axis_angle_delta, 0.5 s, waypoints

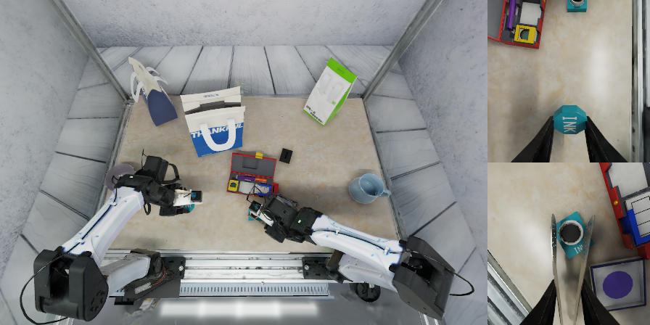R 140 -99 33, 15 25 -96, 85 -52 0, 33. L 198 202 79, 0 -43 -90, -100 0 -1, 40. Camera 0 0 850, 43 0 -90, 0 -100 0

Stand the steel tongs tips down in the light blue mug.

right position: 0.0 0.0 1.6; rotation: -0.23 -0.97 0.10 0.4; gripper: 1.9
left position: 0.0 0.0 0.0; gripper: 0.0
